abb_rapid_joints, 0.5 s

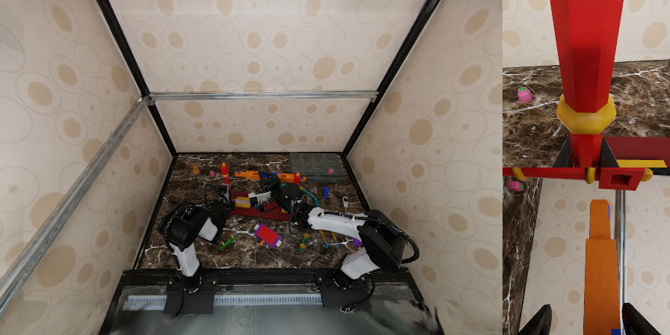R joints 48 89 46 40 11 -92, 350 15 259, 81 58 -6, 2 7 100, 59. L joints -25 102 19 74 -16 -3, 377 173 109, 97 -16 -18, -16 -99 1, 18. Camera -126 71 897, 65 -2 -76, -2 -100 0
T_ROB_R: MoveAbsJ [47.7,89.1,46.3,39.5,10.9,-92.4], vmax, fine, tool0;
T_ROB_R: g_MoveTo 59.1;
T_ROB_L: MoveAbsJ [-24.7,102.0,18.8,73.5,-16.5,-3.3], vmax, fine, tool0;
T_ROB_L: g_MoveTo 18.1;

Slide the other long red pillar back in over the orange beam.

T_ROB_R: MoveAbsJ [47.6,90.4,48.4,40.2,10.3,-91.7], vmax, fine, tool0;
T_ROB_R: g_MoveTo 60.0;
T_ROB_L: MoveAbsJ [-24.7,101.9,18.8,73.5,-16.5,-3.3], vmax, fine, tool0;
T_ROB_L: g_MoveTo 4.8;
